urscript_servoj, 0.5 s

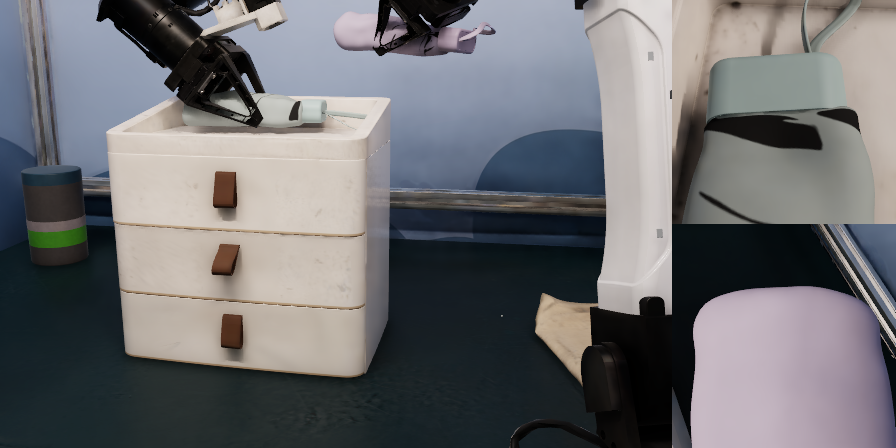R joints 19 105 117 -56 -24 -40, 431 -85 328, 48 60 -64, 86 -45 23, 47. L joints -20 104 100 -62 44 59, 346 57 249, 4 -75 -66, -100 -4 -2, 49. Camera -396 -180 314, 95 19 -24, 20 -98 0
servoj([0.3316, 1.8396, 2.0372, -0.9828, -0.4152, -0.6920]) # right
rq_move(122) # right
servoj([-0.3408, 1.8182, 1.7474, -1.0867, 0.7753, 1.0264]) # left
rq_move(116) # left

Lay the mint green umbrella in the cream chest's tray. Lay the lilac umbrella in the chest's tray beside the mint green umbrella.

servoj([0.4194, 1.8131, 2.0783, -1.1176, -0.4531, -0.7245]) # right
rq_move(204) # right
servoj([-0.2970, 1.8369, 1.9469, -1.3486, 0.8176, 1.1011]) # left
rq_move(67) # left
